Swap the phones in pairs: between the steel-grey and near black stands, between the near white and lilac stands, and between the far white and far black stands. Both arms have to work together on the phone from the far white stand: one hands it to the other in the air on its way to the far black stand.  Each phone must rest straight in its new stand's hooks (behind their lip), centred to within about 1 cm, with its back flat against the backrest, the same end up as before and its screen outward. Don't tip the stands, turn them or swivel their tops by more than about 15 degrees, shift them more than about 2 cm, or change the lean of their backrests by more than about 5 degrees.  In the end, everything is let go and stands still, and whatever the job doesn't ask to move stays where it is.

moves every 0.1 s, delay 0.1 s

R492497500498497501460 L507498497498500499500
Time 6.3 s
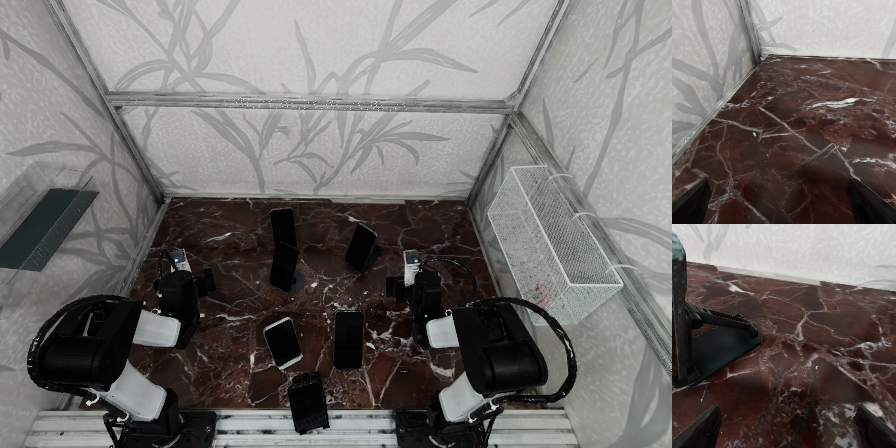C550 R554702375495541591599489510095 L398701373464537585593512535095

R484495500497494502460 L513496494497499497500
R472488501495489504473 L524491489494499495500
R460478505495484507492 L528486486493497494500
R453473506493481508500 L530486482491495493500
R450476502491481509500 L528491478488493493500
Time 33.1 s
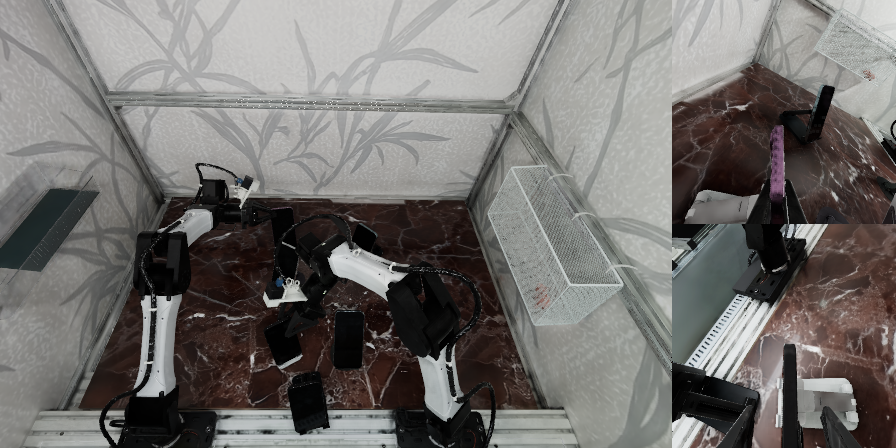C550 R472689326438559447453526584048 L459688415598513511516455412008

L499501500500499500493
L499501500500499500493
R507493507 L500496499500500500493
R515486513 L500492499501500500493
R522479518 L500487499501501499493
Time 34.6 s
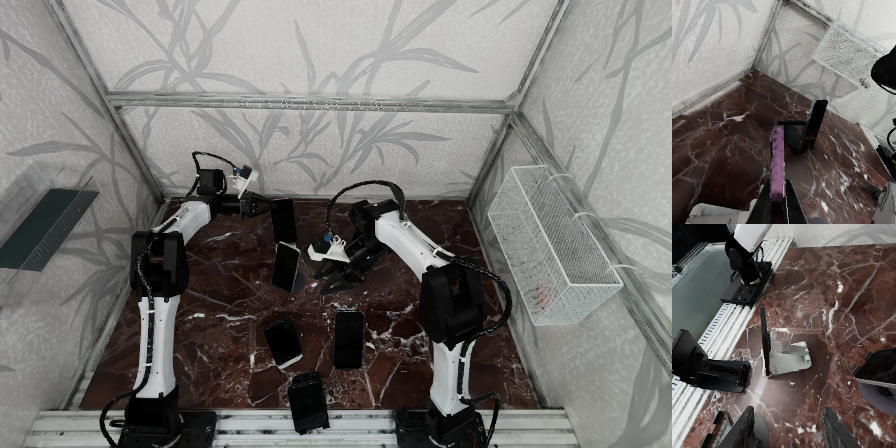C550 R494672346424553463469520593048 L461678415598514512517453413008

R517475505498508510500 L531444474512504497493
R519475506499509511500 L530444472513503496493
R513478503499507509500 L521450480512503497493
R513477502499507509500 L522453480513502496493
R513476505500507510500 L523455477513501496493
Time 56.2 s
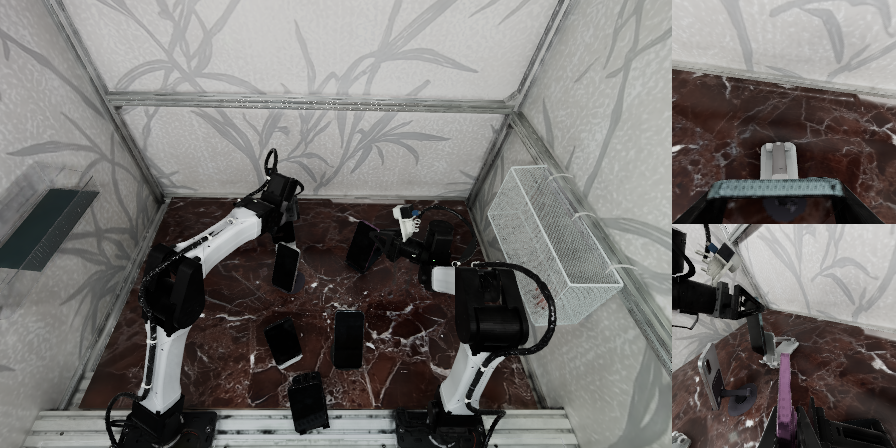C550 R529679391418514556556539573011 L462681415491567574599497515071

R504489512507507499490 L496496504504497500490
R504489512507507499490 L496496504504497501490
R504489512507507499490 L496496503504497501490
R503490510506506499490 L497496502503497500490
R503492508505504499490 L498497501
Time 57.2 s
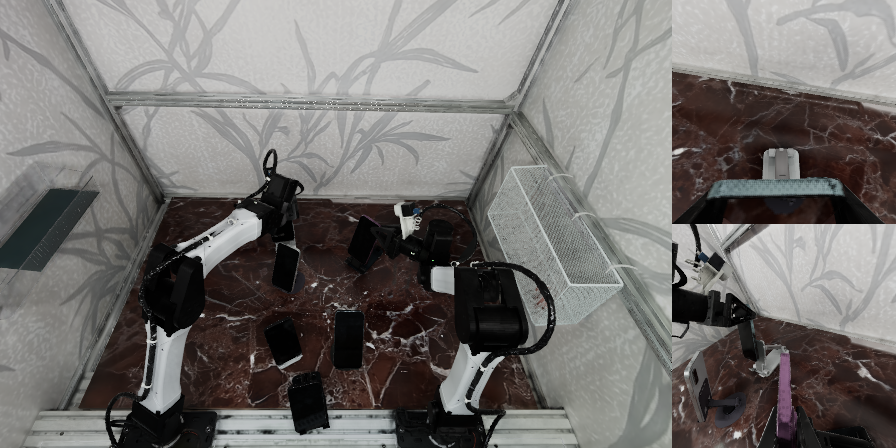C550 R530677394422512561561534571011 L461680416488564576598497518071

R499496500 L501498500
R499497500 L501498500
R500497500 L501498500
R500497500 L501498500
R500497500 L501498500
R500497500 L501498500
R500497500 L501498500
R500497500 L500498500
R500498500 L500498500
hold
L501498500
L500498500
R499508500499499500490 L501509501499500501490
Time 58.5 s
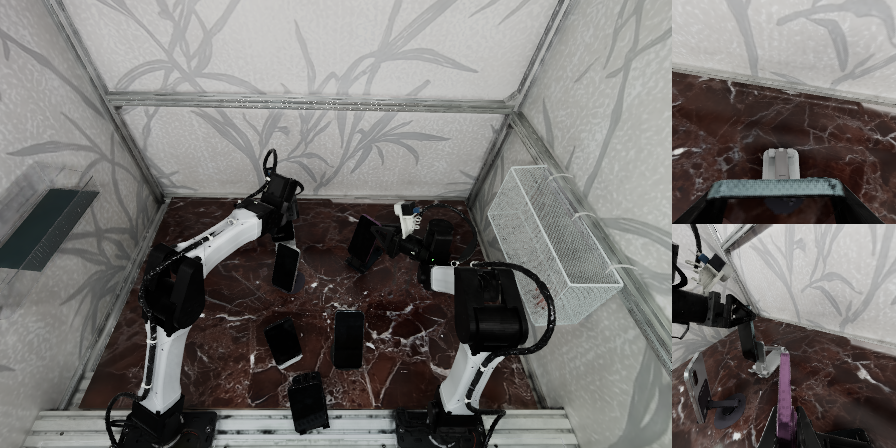C550 R530676394422512561561534571011 L461680416488564576598496518071

R498515501499498500490 L502518502
R498520502 L503524503498500502490
R498522502498498500490 L502526504498499502490
R498522502 L501528503497499502490
R498518502499499500490 L500525502497499502490
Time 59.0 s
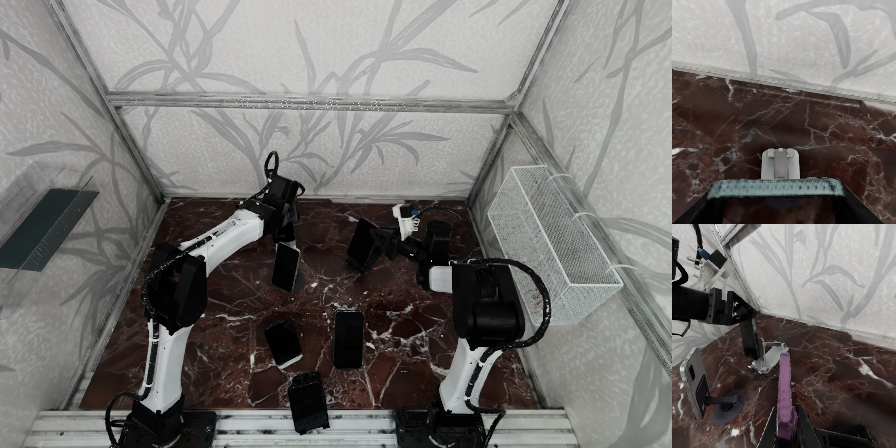C550 R529681394421513560560535572011 L461684417487565575598498519071

R499516502 L501520502
R499515501499499500490 L501517502
R498515501 L501518502499500501490
R498515501498499500490 L502518501498500501490
R498514501 L501518501
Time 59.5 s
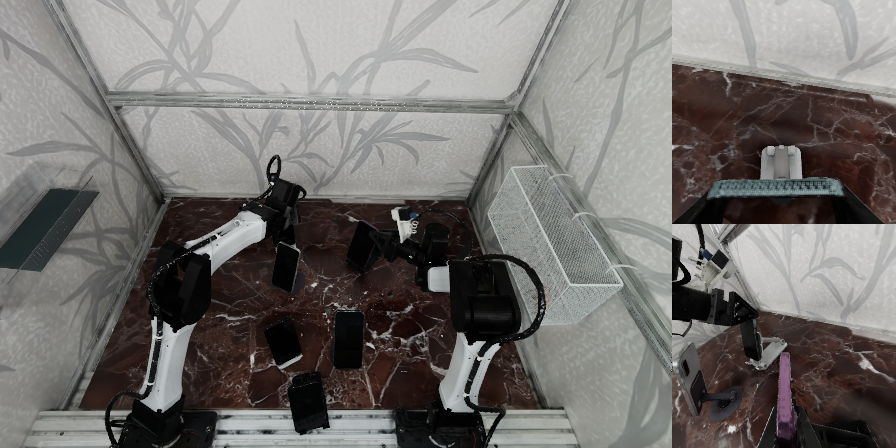C550 R529684395421514560560536571011 L461687418487566574598498519071

R498514500 L501519500
R498514500 L501518500
R498513500 L501515500
R498511500 L501514500
R498509499 L501514499
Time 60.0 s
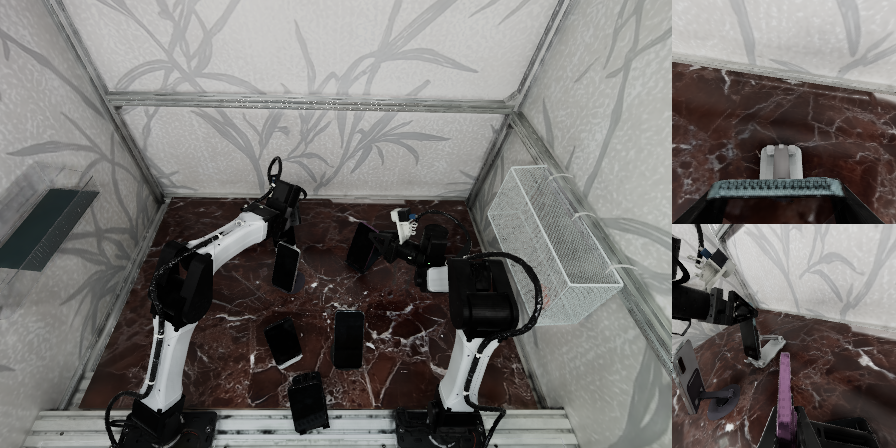C550 R529686395421514560560536571011 L461689418487566574598499519071

R498509499 L501515499
R498508499 L501515499
R499506499 L501515499
R500503499 L501514499
L500511498
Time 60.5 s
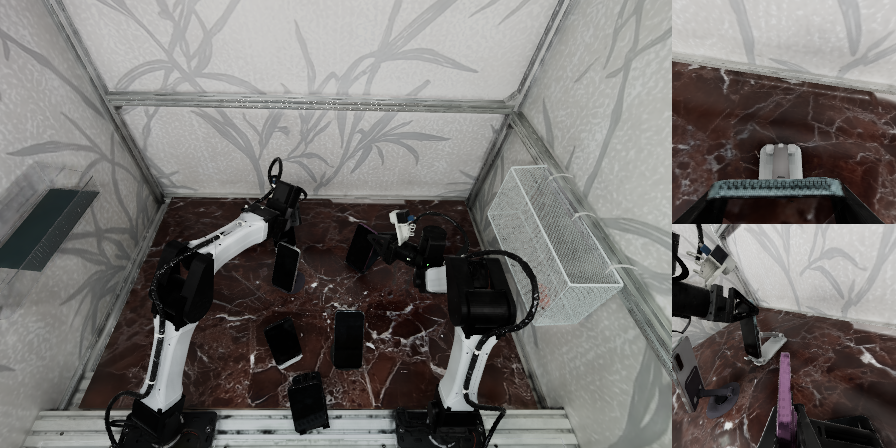C550 R528687395420514559560537572011 L461691418487567573598499519071

L500506498
L500502499
R500502499 L500502499
R500502499 L500502498
R500502499 L500502498
L500502499
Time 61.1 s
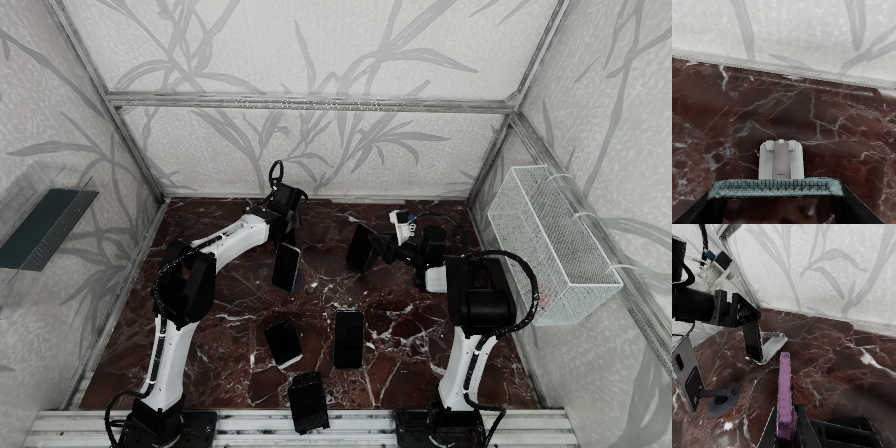C550 R528687395420514559559536572011 L461692418486567573598499519071

hold
hold
hold
hold
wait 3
R500500500500500500540 L500501499499500501525
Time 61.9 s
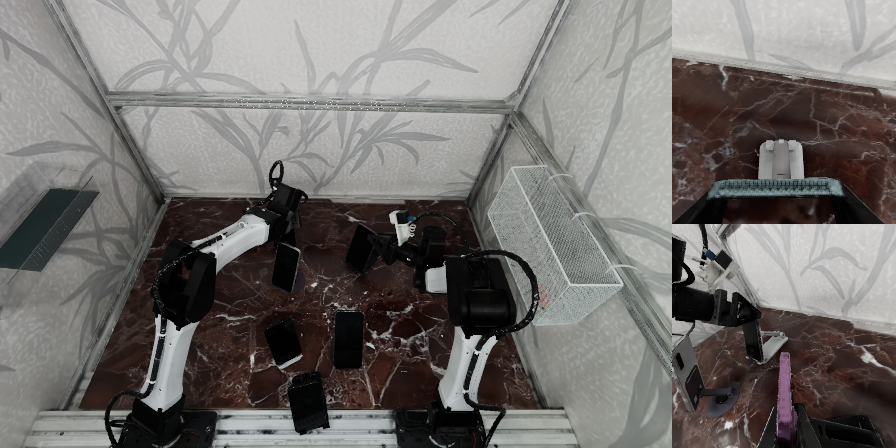C550 R528688395420514559559537572011 L461692418486567573598499519071

R501500500500500500540 L500501499499500501525
R500501500499500500540 L500501499499500501517
R500503500498500500540
R500503500498500500539
R500503500498500500520
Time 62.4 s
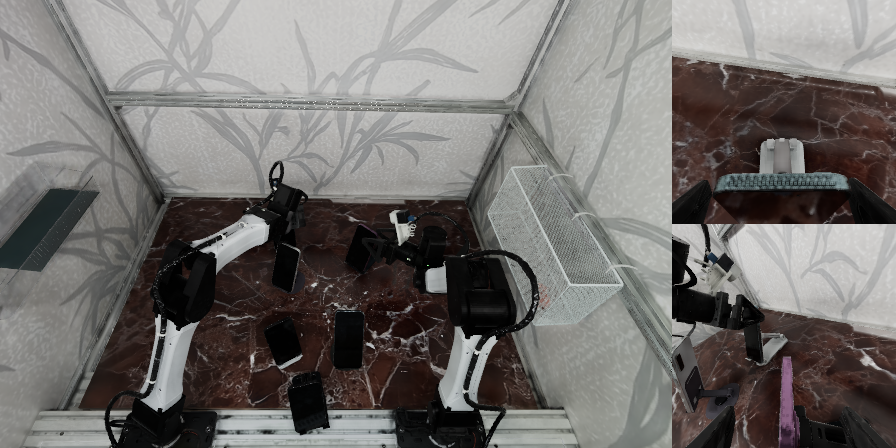C550 R528687395420513559559535572091 L461693417486567572598500519095

R500503500
R500503500 L501498501
R500503500 L500498501
L500497501
R510499493 L501491493
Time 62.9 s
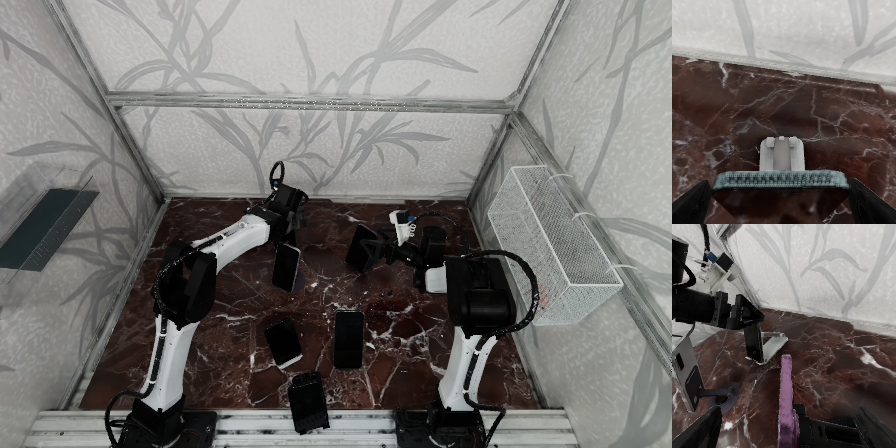C550 R528687395420514559559536572094 L461693417486568572598500519095

R520497486 L503483485
R530495478 L504475475
R537488473 L503466467
R531482477504499500500 L500462470
R512481474502499497500 L501462474501504496500
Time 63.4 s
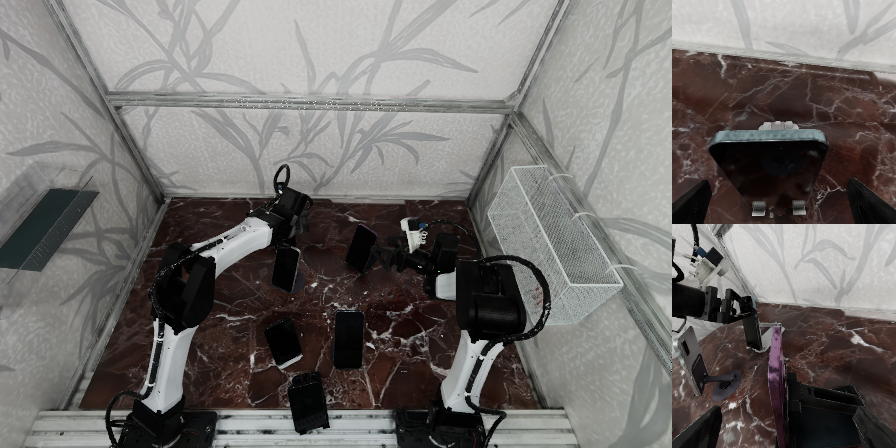C550 R537689389421516560561539569094 L464690411486569571598502517095

R496484470498500494500 L503470475498510494500
R486487461494501492500 L507478472494516493500
R485488458493503490500 L513480470492522492500
R492497470493504492500 L511483477494518493500
R495503470491506491500 L512483476494520493500
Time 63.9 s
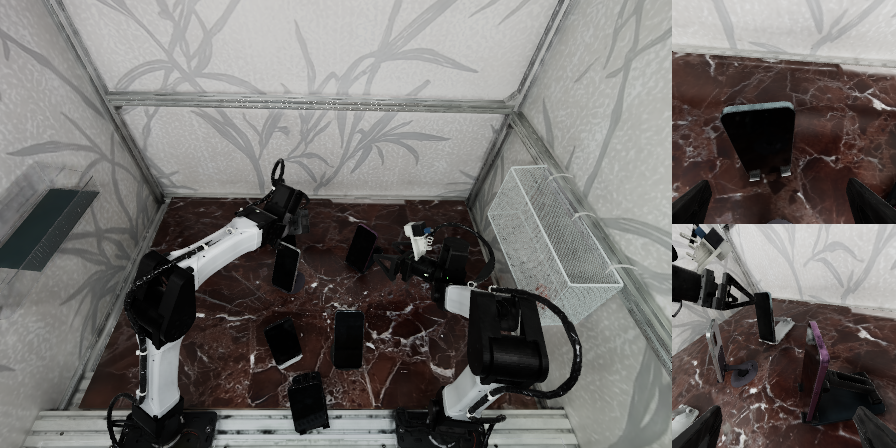C550 R535680375423523560564535569094 L469680402502572569600495502095

R495507467489507490500 L512483474493521493500
R495506469490506492500 L508486477494518495500
R494501467492506491500 L508482474494519494500
R496504465490507490500 L510480471494521493500
R497507469490506491500 L507482474495518494500
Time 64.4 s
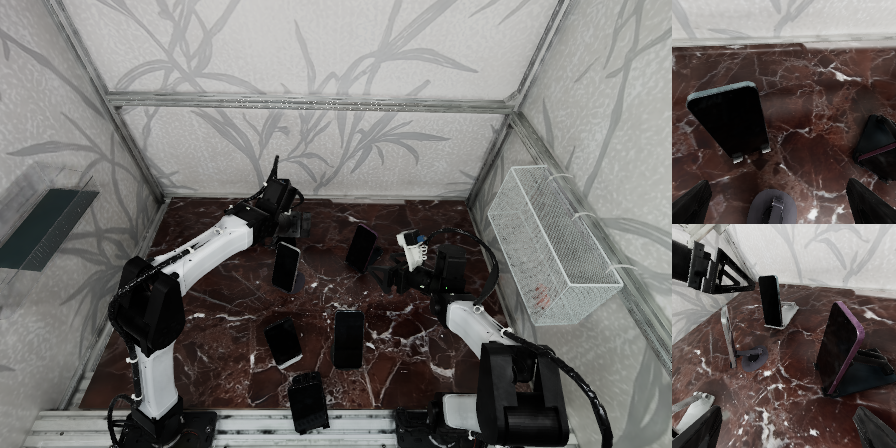C550 R532678365428534561569535563094 L473678396518576562598489485095

R497505466490506491500 L507480471495520493500
R497508464489507490500 L508480468494522493500
R497509468490506492500 L506483471495519494500
R498508466490507491500 L507482468495520493500
R499510464488509490500 L508480464495522492500
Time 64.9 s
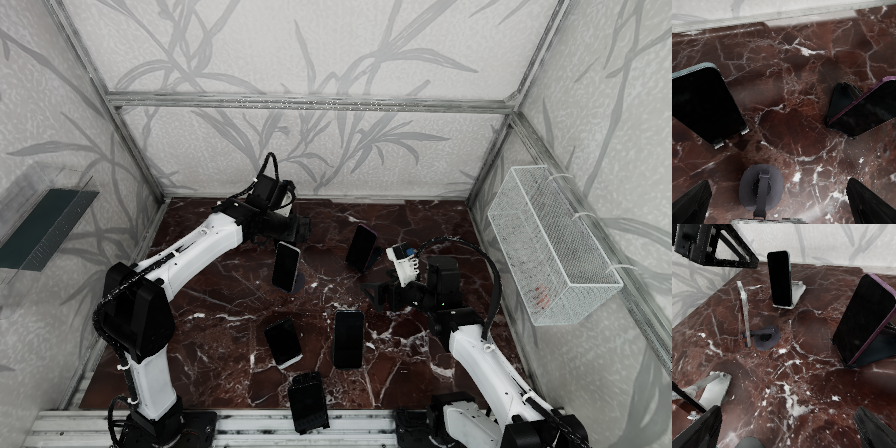C550 R527676351434546560575531559094 L477674387535580549592481465095

R499510469489508492500 L506481469496519492500
R499507468489509491500 L506481465495520492500
R500506468488510490500 L507483462495522491500
R500503474490509492500 L506485466495519492500
R499496475492510492500 L507485463495521491500
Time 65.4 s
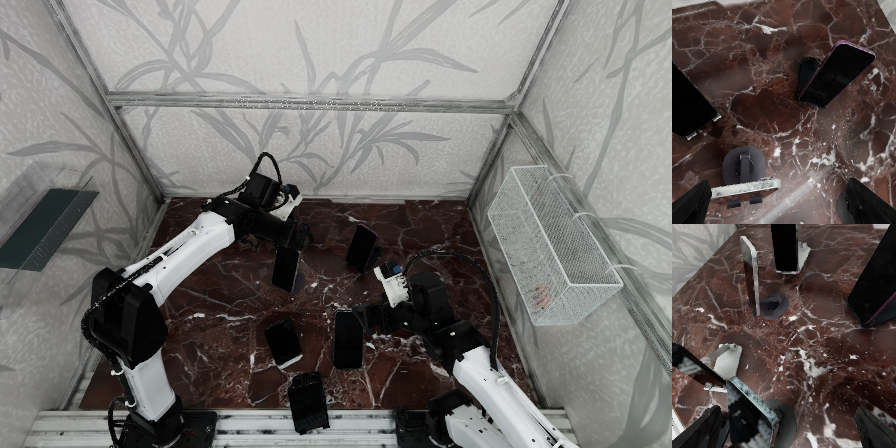C550 R521679335441561552578529555094 L479670378549580534581472449095

R499494475493512491500 L508487459494523490500
R494494470492511491500 L510489455493526489500
R494493471493512491500 L510491452493527488500
R496494475493515491500 L512494452492528487500
R495494476493516490500 L513497452491528487500
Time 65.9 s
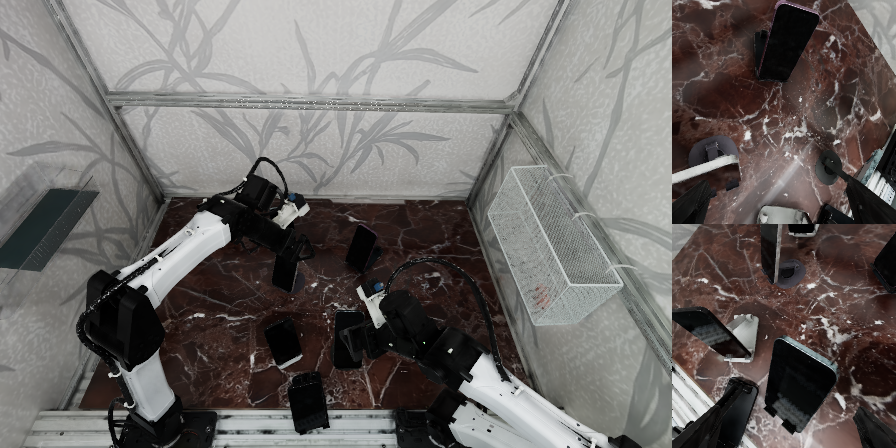C550 R515678322448571547582526551094 L483670367561578515565462435095

R491495476493516490500 L514499456491528487500
R489495477493517489500 L516504458490528487500
R496495487496516493500 L512505468491522490500
R495494488498516494500 L514506470491522490500
R492494485498515493500 L517503469491523489500
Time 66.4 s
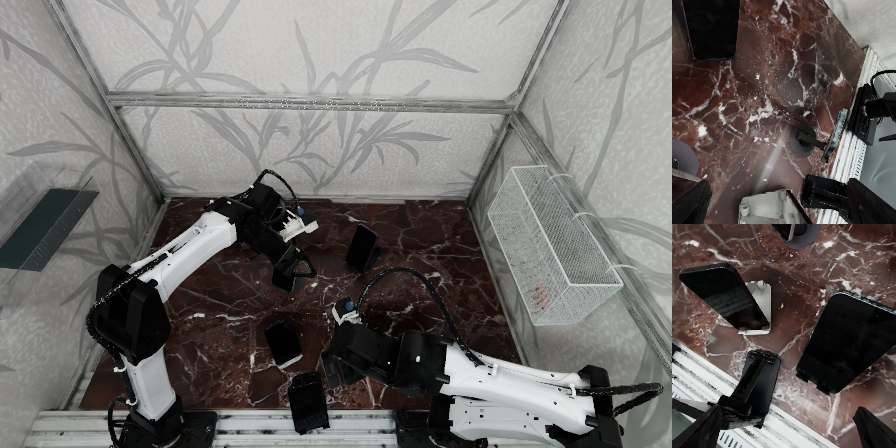C550 R507679308464584540589518542094 L487673356568573489541450424095

R490492487499512495500 L515499473492519489500
R486494485498512495500 L515502471491520489500
R488496484498513493500 L514503469489521489500
R489494488499511494500 L513499473490518489500
R488497485499510494500 L512500470489518490500
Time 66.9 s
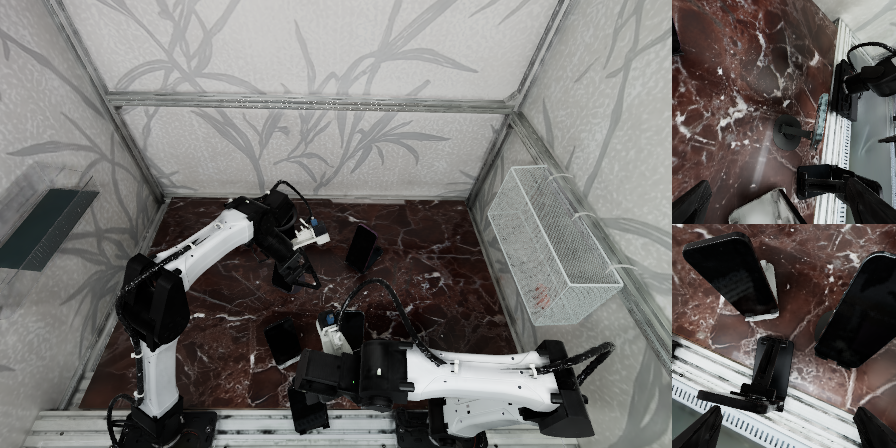C550 R497678298474590536593512536094 L493678350567567469519443420095

R493498487500510493500 L509497469489518490500
R491498485500509493500 L509495471489517490500
R496498492501508495500 L506493475489512492500
R500499496501508495500 L505495477490507493500
R501498497501507495500 L506494479491504494500
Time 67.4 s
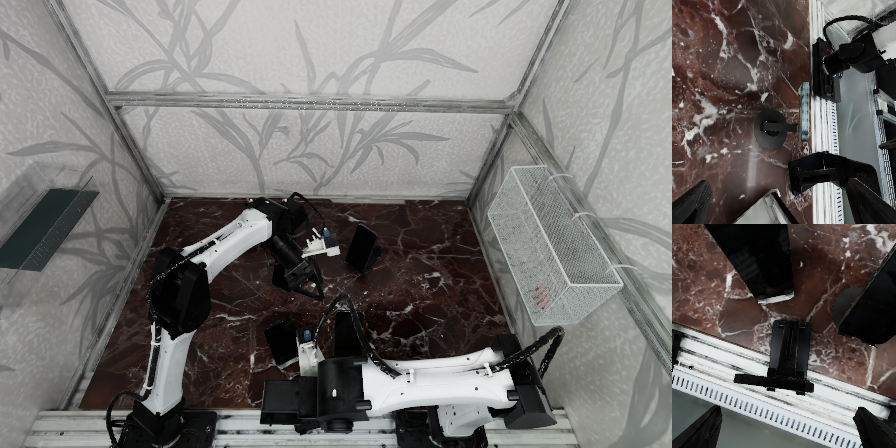C550 R491679291482592534595507529094 L496681344563562454504438421095

R499499494501506495500 L508495481492502494500
R500500494501505496500 L508497482492501495500
R502500495501504496500 L507497484492500495500
R502499497501504496500 L507495486493499495500
R501499497501504496500 L506494486493499495500
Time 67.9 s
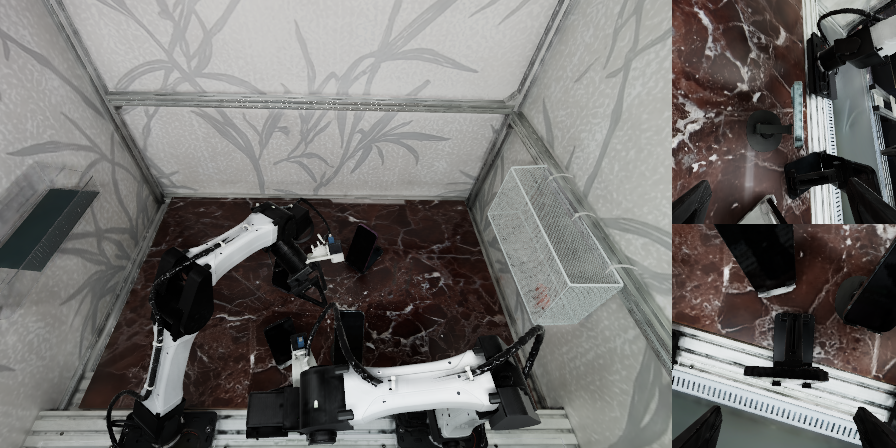C550 R489680288487593534596504526094 L498683342562562452501438422095

R501500496501504496500 L506493486493499495500
R503499497501503496500 L506490486493499494500
R505498499501503497500 L504488488494499494500
R506497501501503497500 L502487488494499494500
R506497502501502497500 L501485489494499495500
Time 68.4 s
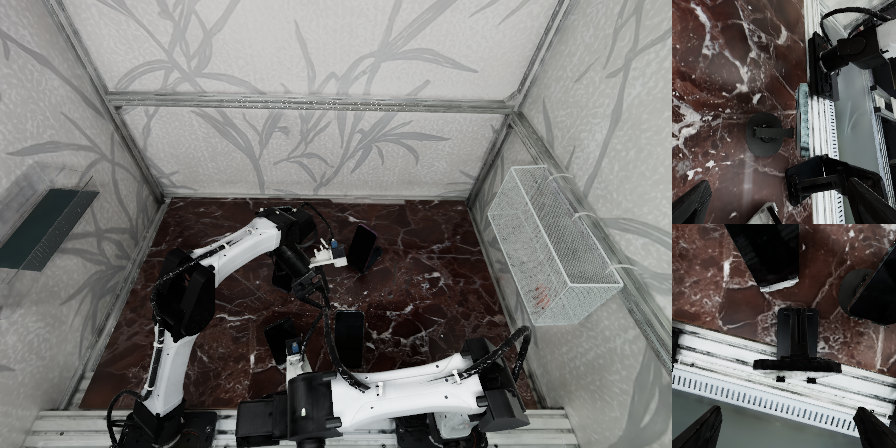C550 R487681286489594533597503525094 L500685341562561452502437422095

R506497502501502497500 L500484488494500495500
R506498503501502498500 L501483488494500495500
R506498503502502498500 L500483488494500495500
R505498503 L500485489494500495500
R503498503 L500487491495500496500
